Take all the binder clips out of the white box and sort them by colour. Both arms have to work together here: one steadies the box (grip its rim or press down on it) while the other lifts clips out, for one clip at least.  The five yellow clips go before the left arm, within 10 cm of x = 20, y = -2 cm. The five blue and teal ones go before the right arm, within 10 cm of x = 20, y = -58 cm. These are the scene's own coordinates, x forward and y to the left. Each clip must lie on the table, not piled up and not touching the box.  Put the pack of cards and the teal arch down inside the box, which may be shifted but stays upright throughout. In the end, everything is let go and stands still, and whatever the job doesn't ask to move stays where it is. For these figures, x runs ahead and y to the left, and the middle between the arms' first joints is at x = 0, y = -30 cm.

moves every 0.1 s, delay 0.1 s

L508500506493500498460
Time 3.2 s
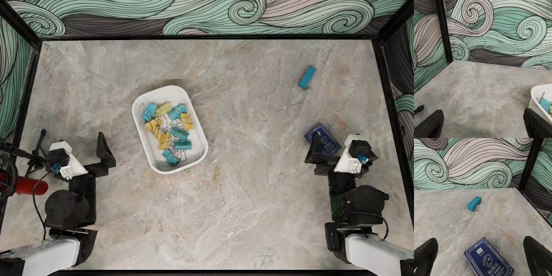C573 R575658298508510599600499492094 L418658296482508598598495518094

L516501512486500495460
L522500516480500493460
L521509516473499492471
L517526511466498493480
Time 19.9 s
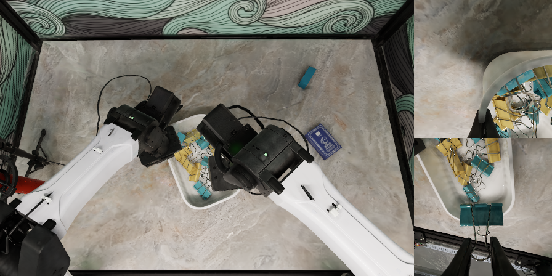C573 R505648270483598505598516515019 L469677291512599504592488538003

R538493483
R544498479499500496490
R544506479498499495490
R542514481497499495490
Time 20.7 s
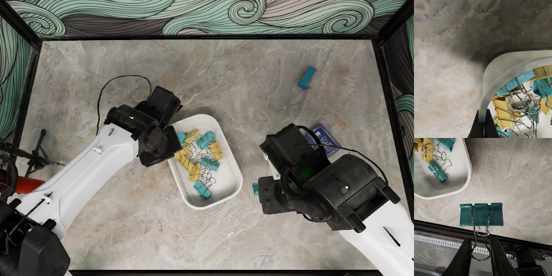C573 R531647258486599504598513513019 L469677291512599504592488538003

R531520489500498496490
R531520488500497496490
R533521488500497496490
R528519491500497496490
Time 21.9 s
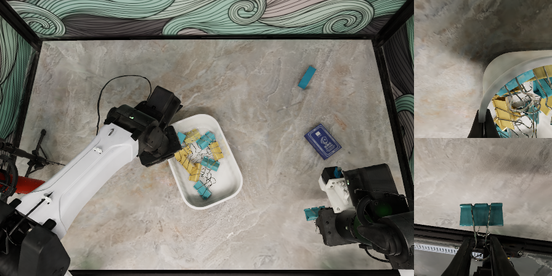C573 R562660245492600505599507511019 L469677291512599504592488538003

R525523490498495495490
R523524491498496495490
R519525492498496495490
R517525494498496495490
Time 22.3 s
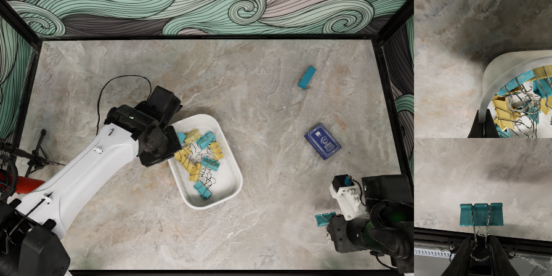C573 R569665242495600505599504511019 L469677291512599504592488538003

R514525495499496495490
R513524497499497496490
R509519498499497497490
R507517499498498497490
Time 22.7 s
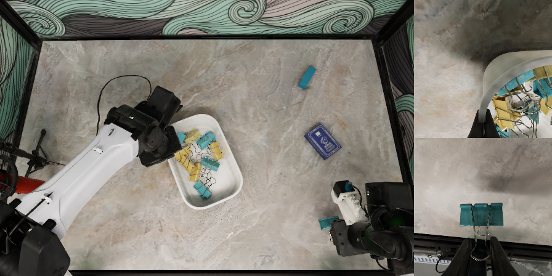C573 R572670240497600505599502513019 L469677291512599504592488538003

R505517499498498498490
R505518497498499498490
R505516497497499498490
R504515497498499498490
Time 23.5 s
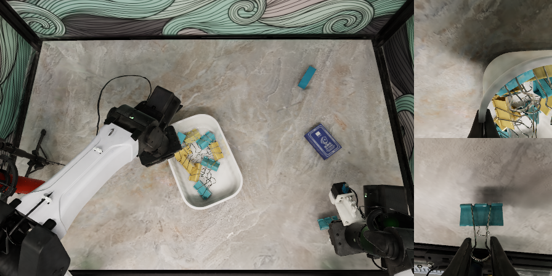C573 R574676241498600507599501514019 L469677291512599504592488538003

R502510497497500499490
R502509496496500499490
R502509495496500499490
R502510495496500499490
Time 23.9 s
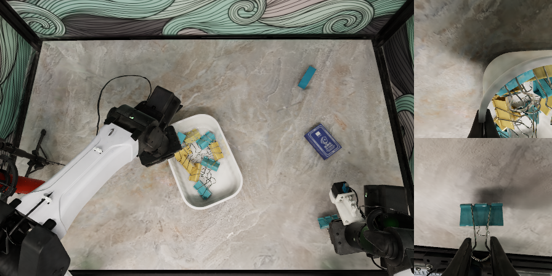C573 R574676241498600507599501514019 L469677291512599504592488538003

R502508495496500499490
R501505497
R501502499
hold
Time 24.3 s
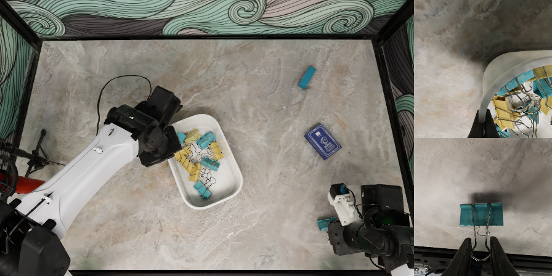C573 R574678240499600504599501514019 L469677291512599504592488538003

hold
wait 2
R499500499500500500519 L499500500501500500527
R500500500500500500519 L500500500501500500527
R500500500500500500517 L498501499500500500519
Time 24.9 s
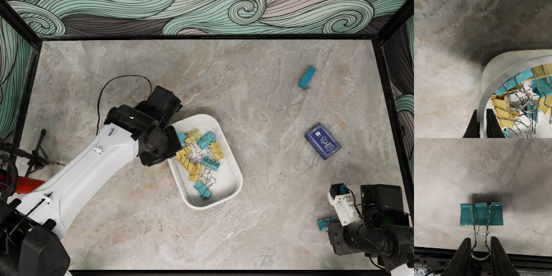C573 R574678240499600504599500514036 L470677291514599505591485538028

L495501498
L494501498
L495501497
L495501497
R500486500500503500500 L494488496
R500473500500506500500 L493475496
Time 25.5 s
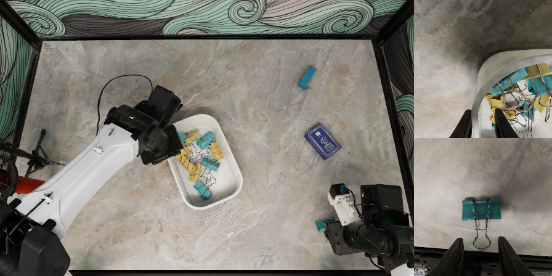C573 R574678240499600504599500514037 L470677291514599504591485538028

R496460503501514500500 L498468497503508502500
R492453505501521500500 L504465501507515501500
R483463505499524500500 L510475500509521501500
R477475505498527500500 L515486500509525502500
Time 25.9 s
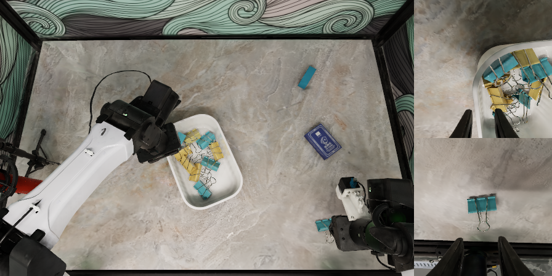C573 R572666244500600508600500502037 L470668291515599506594484529028

R483488501496522500500 L519495500510527502500
R493494499498517500500 L521497503511527501500
R501494499500512500500 L520497506512527501500
R502494500501507500500 L519498507512527501500
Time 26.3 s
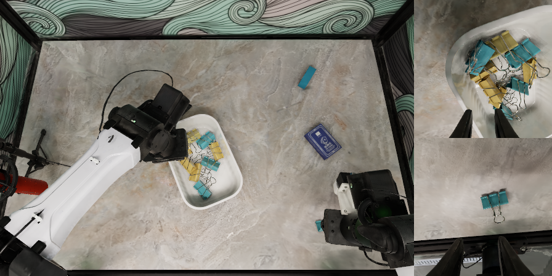C573 R567664244501600503599500488037 L477667289516598509599484502028

R501494501501505500500 L518499506512527501500
R501494501501504500500 L518500505512528501500
R501494502 L518501505512528500500
R501496501 L518500505512528500500
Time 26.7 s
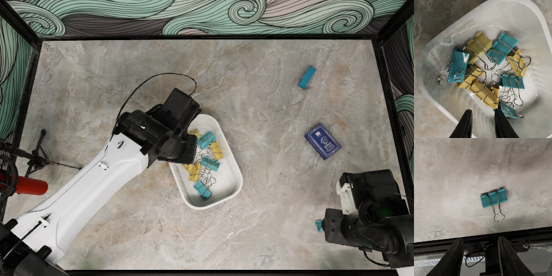C573 R567663244501600504599500484037 L482668289518597513596485475028

R501498500 L518499506513528500500
L519498506513528499500
L519498506513528499500
L519497505513528499500
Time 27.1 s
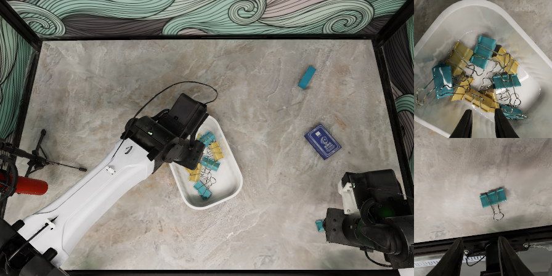C573 R568663244501600504599500483037 L486669289521596516586489450028

L519496505513528498500
L519496505512529498500
L518495504512528498500
L518495504511527497500
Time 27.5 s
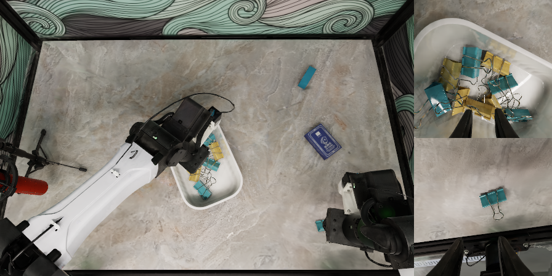C573 R568663244501600504599500483037 L489670290525595519570496429028

L516496502509522497500
L516496502508520497500
L517497501507518497500
L518497501507519497500
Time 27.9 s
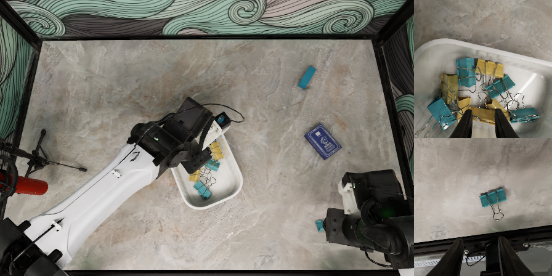C573 R568663244501600504599500483037 L492669290529594520555501417028

L516498501505514497500
L513498501504510497500
L510499502503506497500
L510499502502504496500
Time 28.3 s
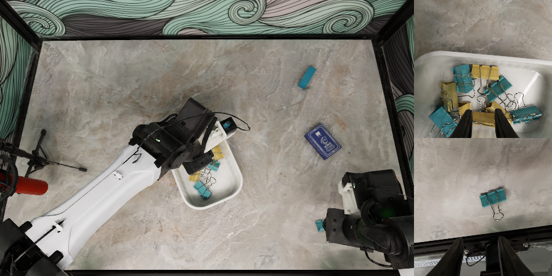C573 R568663244501600504599500483037 L493669290530593520547504412028

L509499502501503496500
L509500502501502496500
L507500501501502497500
L505501500
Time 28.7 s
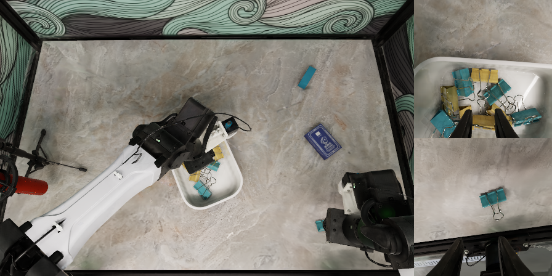C573 R568663244501600504599500483037 L495668291533592521545504411028

L502502499
L500503499
L499502500
hold
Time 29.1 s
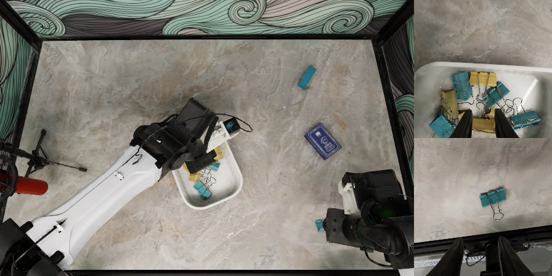C573 R568663244501600504599500483037 L496668291535591521544503410028

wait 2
L498508500501500498510
L497516501502501496510
L498520501502502494506
L502512505504503493500
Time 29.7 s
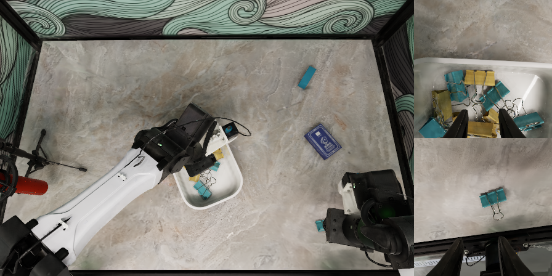C573 R568663244501600504599500483037 L495676288535592518543501410038

L504500511506501492500
L505498513506500494500
L504500511504500496500
L503501509503500497500
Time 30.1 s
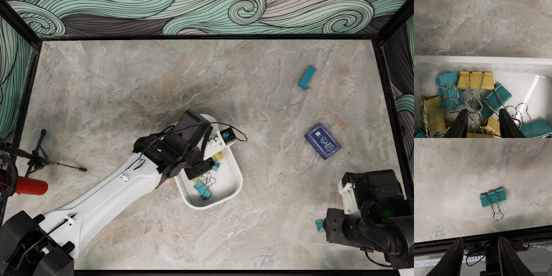C573 R568663244501600504599500483037 L496678289540589520541502409038

L501503506
L500507505
L499510504
L499512505
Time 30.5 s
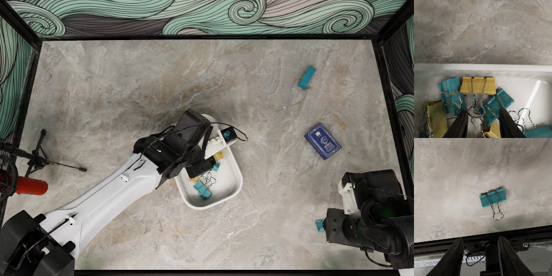C573 R568663244501600504599500483037 L497678290542588522541504409038

L499513504
L499510504
L498507503
L498504503
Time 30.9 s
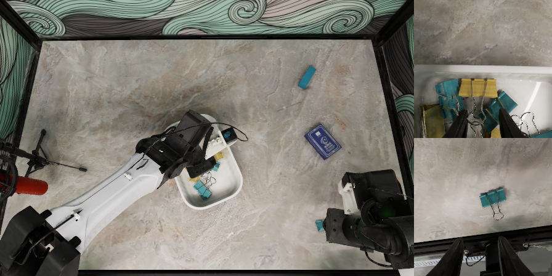C573 R568663244501600504599500483037 L497680290542588522541503409038

L498504503
L498504503
L498504503
L498504503
L498503502
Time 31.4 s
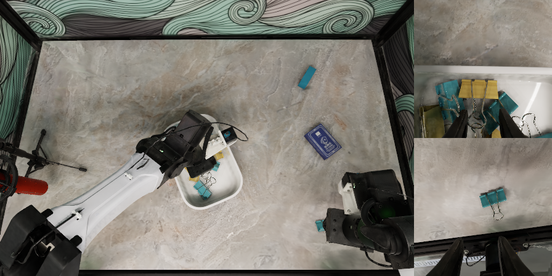C573 R568663244501600504599500483037 L497681291541588522541503409038

L499501501
hold
hold
hold
L500499500500500500462
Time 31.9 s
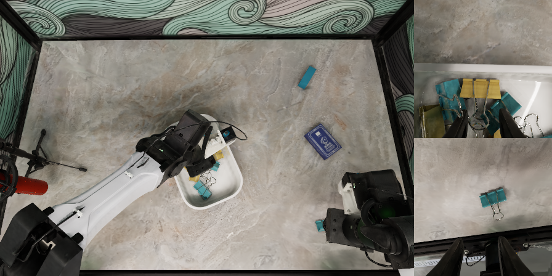C573 R568663244501600504599500483037 L497681291541588522541503409038

L500499500500500500462
L500500500500500500482
L500499500500500500482
L500499500500500500482
